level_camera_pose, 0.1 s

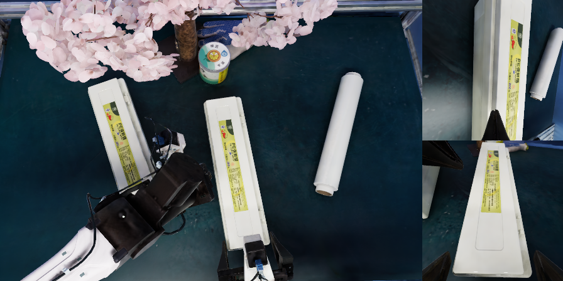R 77 676 -6, -13 51 85, 98 -4 18, 92. L -10 647 127, 47 76 45, 80 -58 16, 0. Camera 769, 0 95 30, 100 0 0
R519669249487551585598496518092 L498662282547576545580442516000

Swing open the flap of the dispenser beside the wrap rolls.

R518669249486551585598498518092 L499658284556567549572431511000
